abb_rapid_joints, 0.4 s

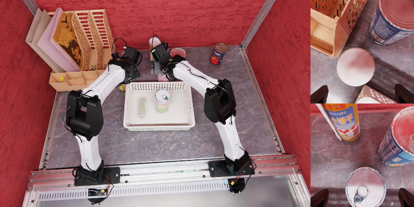R joints 33 133 118 -40 21 27, 517 -34 109, 64 -2 -77, -3 -100 0, 91. L joints -23 116 97 -49 -22 -46, 457 177 112, 46 22 -86, 46 -89 2, 90. Camera -81 43 853, 46 -2 -89, -6 -100 -1
T_ROB_R: MoveAbsJ [33.0,132.8,117.6,-39.9,21.1,27.3], vmax, fine, tool0;
T_ROB_R: g_MoveTo 90.8;
T_ROB_L: MoveAbsJ [-23.0,116.0,96.9,-48.9,-21.8,-45.9], vmax, fine, tool0;
T_ROB_L: g_MoveTo 89.6;

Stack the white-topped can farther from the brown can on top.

T_ROB_R: MoveAbsJ [33.0,133.4,116.9,-39.7,21.5,27.6], vmax, fine, tool0;
T_ROB_R: g_MoveTo 91.1;
T_ROB_L: MoveAbsJ [-23.1,117.0,97.1,-50.6,-23.3,-46.9], vmax, fine, tool0;
T_ROB_L: g_MoveTo 90.6;
